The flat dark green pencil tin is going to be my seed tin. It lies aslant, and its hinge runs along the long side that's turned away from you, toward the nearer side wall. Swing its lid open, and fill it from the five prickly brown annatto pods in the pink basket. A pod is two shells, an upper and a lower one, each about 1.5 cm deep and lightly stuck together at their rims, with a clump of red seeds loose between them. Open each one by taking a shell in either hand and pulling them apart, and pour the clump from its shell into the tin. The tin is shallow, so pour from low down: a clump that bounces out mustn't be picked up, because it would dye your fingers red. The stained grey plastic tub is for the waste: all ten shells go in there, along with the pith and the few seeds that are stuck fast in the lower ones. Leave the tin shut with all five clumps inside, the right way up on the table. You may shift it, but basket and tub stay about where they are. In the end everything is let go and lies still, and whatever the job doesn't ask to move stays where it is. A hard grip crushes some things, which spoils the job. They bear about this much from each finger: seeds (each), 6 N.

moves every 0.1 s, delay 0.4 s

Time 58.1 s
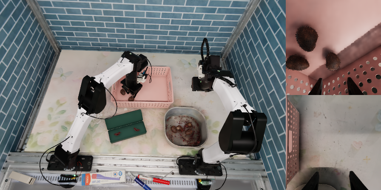C559 R575686380497590544600501504048 L487707374498599485576492435040

L501496500
L501496500
L501496500
L501497500
L501497500
L500497500
L500497500
L500497500
L501501503503497501500
L502505506505494502500
L501515505505492503500
L500524502504492504500
L500525499503494504500
L502521499502496503500
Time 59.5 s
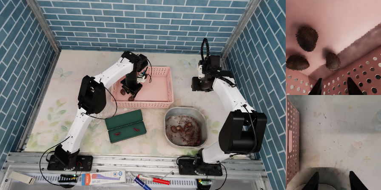C559 R575686380497590544600501504048 L487707374498599486577493436040

L503512501502498501500
L502508502
L500506501
L500505499
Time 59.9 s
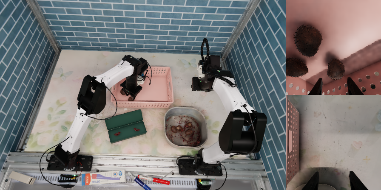C559 R575686380497590544600501504048 L486713373494599487581497441040

L500504500
L499504499
L499503499
L500502499
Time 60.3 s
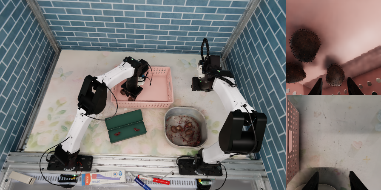C559 R575686380497590544600501504048 L487715374495599489581498442040

hold
hold
hold
hold
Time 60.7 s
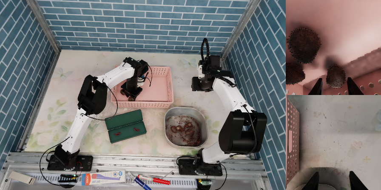C559 R575686380497590544600501504048 L486716373494599488582498442040

hold
hold
R493497503505497501500 L500500500500500500482
R486494507510494502500 L500500500500500500482
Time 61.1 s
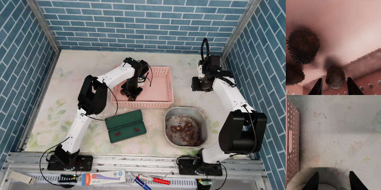C559 R575686380497590544600501504048 L487716373494599489582498442040

R469490506520487504500 L500499500500500500490
R455482504529481506500 L499499499500500501493
R439476500536475509500 L500493497498497500493
R432471500541472511500 L501488496497493499493
R431471499541471512500 L504475497494481495490
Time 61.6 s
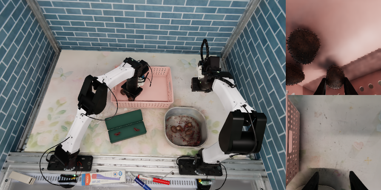C559 R574687380496589546600502506048 L487716373494599489582498442029

R432470499541471512500 L507465498492470491490
R436466500541473512500 L510459499487456486504
R438463499541474513500 L508460500482446483500
R443461497539476513500 L508461498476440481500
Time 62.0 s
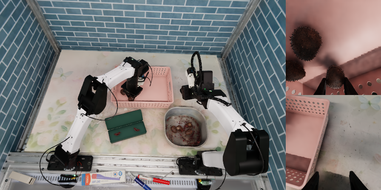C559 R557688374477574563595505530048 L487714373494599489584499445029

R446460496538477513500 L512463495472438480490
R450463495536478513500 L518461488468439479490
R453465492534479513500 L523455484466440478504
R456467491533481513500 L522455480466447480500
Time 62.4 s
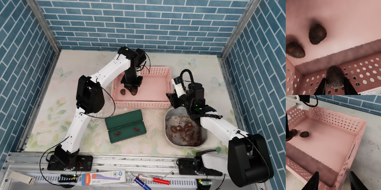C559 R539688371452551572583502555048 L491700376514598485597484482029

R457467489532482513500 L520459483467453481500
R459471489528484511500 L516472489473466485490
R462474488524487510500 L511483493479476488490
R470475489519490508500 L508491498486486491504
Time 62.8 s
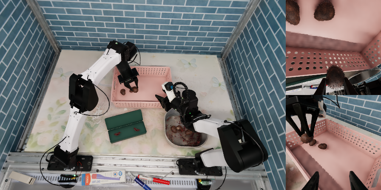C559 R524687369433529568570494571048 L494689372540589477585473545029

R477477492514493507500 L505495499491492493500
R487476497512496506500 L504496501494496494500
R492477500510498505500 L502496500495497495500
R495480501508499505500 L502497500496498495490
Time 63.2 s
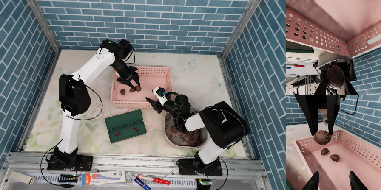C559 R512688366421515560558486580048 L498680368556579475562479575029

R495481501507499504500 L502497500496498496490
R495482501507499504500 L501498500497499496504
R495483501506499504500 L501499500498500498500
R496485501506499503500
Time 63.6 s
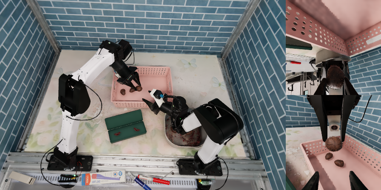C559 R509687364419510558556482581048 L498680368559577475559481579029

R498491501504500502500
R499496500
L500502500
L500502500
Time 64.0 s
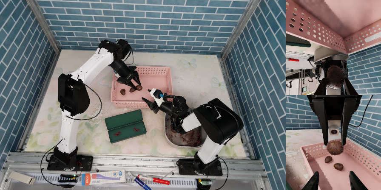C559 R508684365418506557555480581048 L499679368562574474557481580029

R501502500 L500502500500500500490
R500502500 L500502501500500500504
R500502500 L500502501
R500502500
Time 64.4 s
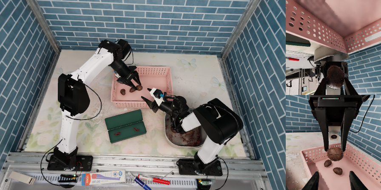C559 R507682364418503557555479581048 L499679368562574474557481580029

R500502500
L500502501500500500490
L500502501500500500504
hold
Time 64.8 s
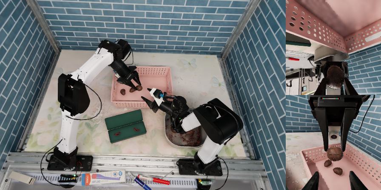C559 R507682364418503557555479581048 L499679368562574473557481580029

hold
L500502501500500500490
hold
L500502500500500500504
hold
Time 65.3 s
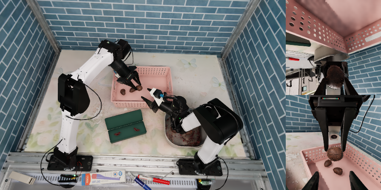C559 R507682364418503557555479581048 L499679368562574474557481580029

hold
hold
hold
hold
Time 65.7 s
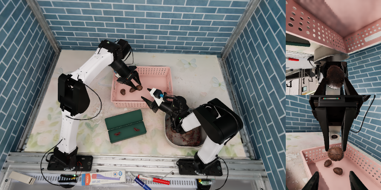C559 R507682364418503557555479581048 L499679368562574474557481580029

hold
L500499500500500500490
L500499500500500500504
R499500503499500500500
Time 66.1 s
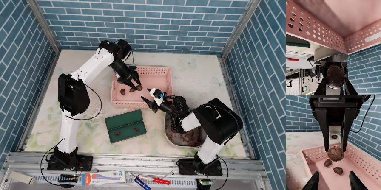C559 R507683364418503557555479581048 L499679368562574474557481580029

R496500505498501499500
R490496510499501500500
R485492514 L500499500500500500490
R485493513
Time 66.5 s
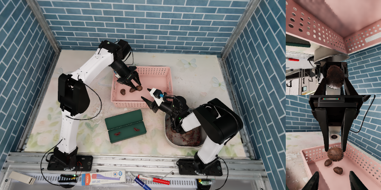C559 R507683364418504557555479581048 L499679368562574474557481580029

R488497511500500501500 L500499500500500500504
R493501507
R497501505
R499497502
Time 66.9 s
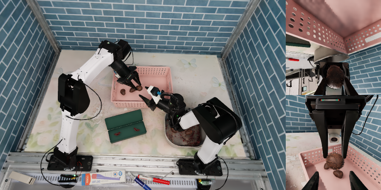C559 R504681367418504557555479581048 L499679368562574474557481580029

R499495502
R499495502
R499495502
R500496501
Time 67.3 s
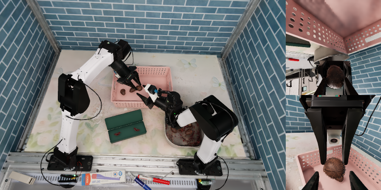C559 R501682369418505557555479581048 L499679368562574474557481580029

R500497500
hold
hold
hold
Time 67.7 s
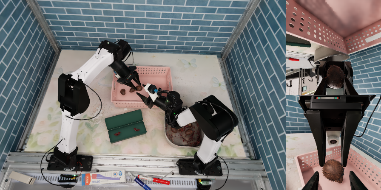C559 R501681369418504557555479581048 L499679368562574473557481580029

hold
hold
hold
hold
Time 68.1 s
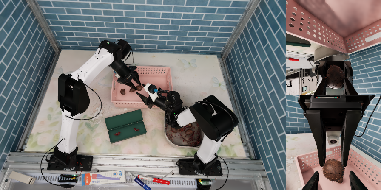C559 R501681369418504557555479581048 L499679368562574474557481580029

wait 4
R500499500500500500474
R500499500500500500474 L500500500500500500490
R500499501500500500487 L500500500500500500504
R500499501500500500493
R500499501500500500493 L498499498
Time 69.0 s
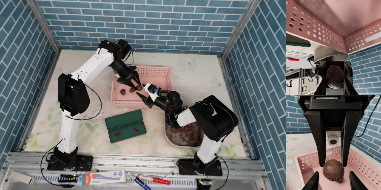C559 R501681369418504557555480581042 L499679368562574474557481580029

R500499501500500500493 L497498497499500501500
L492493497498501501500
R500499501501501500490 L488488497
R498504494500500498490 L485483500
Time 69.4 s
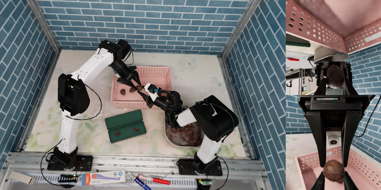C559 R501681369418504557555480581030 L499679368562574474557481580029

R497511486498499496504 L485483502
R493520470495493490500 L489488502499500501500
R493529456492488484490 L493494500
R493533446490481480490 L496500496
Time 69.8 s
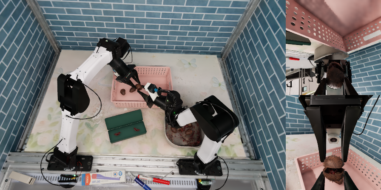C559 R501680370418503557555480581030 L497676369562574474556480580029

R492535441489476477490 L499501497
R492536436487471476504 L499503497
R492538432486467475500 L500503499
R491535431486464478490 L500503499
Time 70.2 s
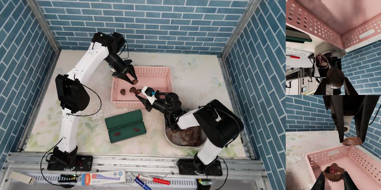C559 R498681362415510552549479585030 L494671371563574475556479580029

R490529431486461481490 L500503499
R493537438485462483504 L500503499
R496545444485464483500 L500502499
R502559458485472479490 L500502499
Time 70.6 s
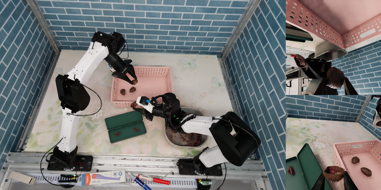C559 R494685346409530527522480595030 L494671371562574475556480580029

R507567467487479474490 L500502499
R511558476492486471504
R512548481497491469500
R513536486501494468500
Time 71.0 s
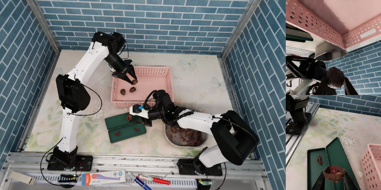C559 R489692333411546494488489599029 L494671371562574474556480580029

R516530488502497467490
R518526490502498467490
R520523491502499467504
R518521492502499470500
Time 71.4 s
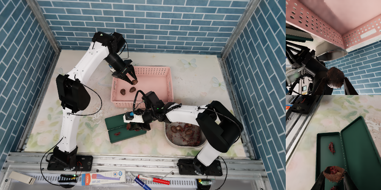C559 R488705328427565481474498597029 L494671371562574474556481580029

R516519492502498473500
R515518491500498479490 L500501500500500500490
R513517491499498484504 L500500500501500500504
R514516491497498488500
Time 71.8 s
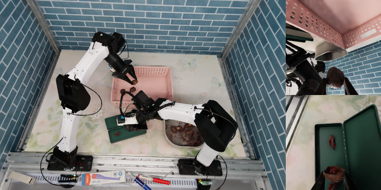C559 R486706328445582486472498596029 L494671371562574474556481580029

R512515492496498491500
R511514492496498492500 L500497501
R510514492495498493500 L500496501
R509514492495498494500 L500497501
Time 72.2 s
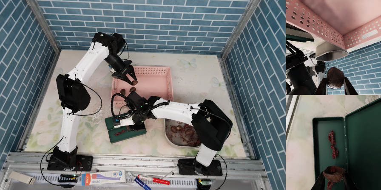C559 R486707328457590490471497596029 L493672370562574473556482581029

R508513492495498494500 L499497500
R507511492496498495500 L499497500
R505506494497499497500 L499497500
R502502496498499499490 L499496500
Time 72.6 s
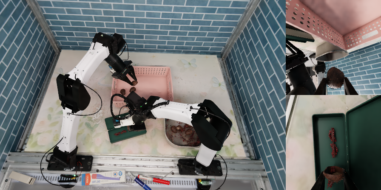C559 R487708328460591490471497596029 L493672370562574473556482581029

R500500497499499500504 L499496500
R499500498 L499496499
R499500498 L500496499
L500496499
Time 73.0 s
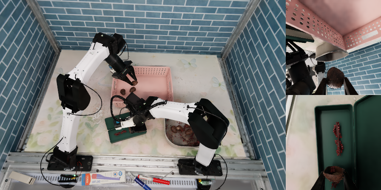C559 R489711326464593487470502595029 L494673371562574473556482581029

L500497500
hold
hold
hold
